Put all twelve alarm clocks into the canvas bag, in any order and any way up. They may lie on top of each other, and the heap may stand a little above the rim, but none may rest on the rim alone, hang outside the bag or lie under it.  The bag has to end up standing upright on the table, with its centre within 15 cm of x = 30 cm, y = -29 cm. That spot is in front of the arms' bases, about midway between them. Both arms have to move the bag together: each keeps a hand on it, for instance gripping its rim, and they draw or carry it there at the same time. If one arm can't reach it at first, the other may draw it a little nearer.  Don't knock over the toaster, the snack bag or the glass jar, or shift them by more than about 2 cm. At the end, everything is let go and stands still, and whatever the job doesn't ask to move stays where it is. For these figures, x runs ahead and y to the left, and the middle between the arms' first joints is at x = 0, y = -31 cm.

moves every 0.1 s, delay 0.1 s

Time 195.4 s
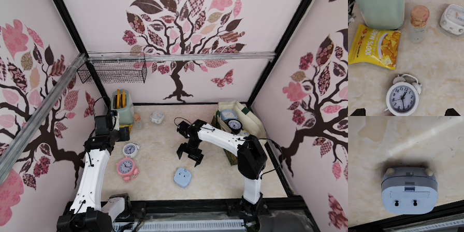C550 R513696329483594470589501454088 L424661355493573568599500510070

R502505500
R501502501
hold
hold
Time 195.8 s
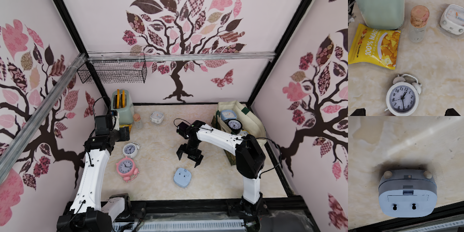C550 R513697329485594469589499454088 L424661355493573568599500510070

R502511502
R504521503
R502532500500501500500
R499535499
R495525501
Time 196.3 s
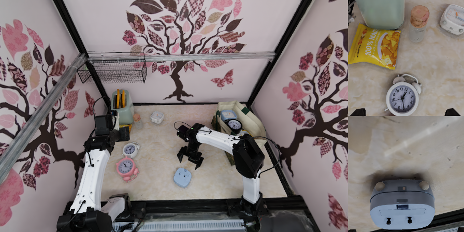C550 R515704327487594467589497454088 L424661355493573568599500510070

R492520501502501503500
R491517501502500503500
R493517498
R495513499
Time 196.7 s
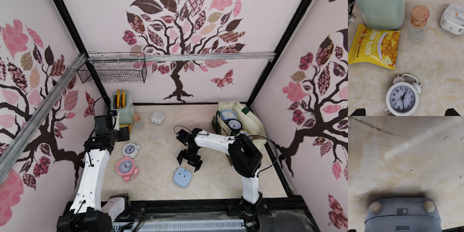C550 R514712327486594468589497454088 L424661355493573568599500510070

R495510499
R495508500
R496509499
R497510498
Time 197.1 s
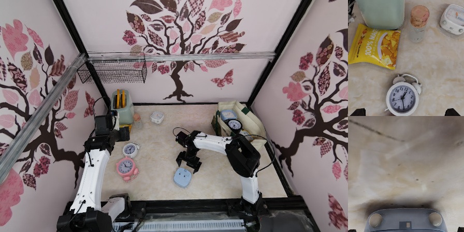C550 R513715326486594469589498454088 L424661355493573568599500510070

R498510498
R498509498
R498508498
R498505499
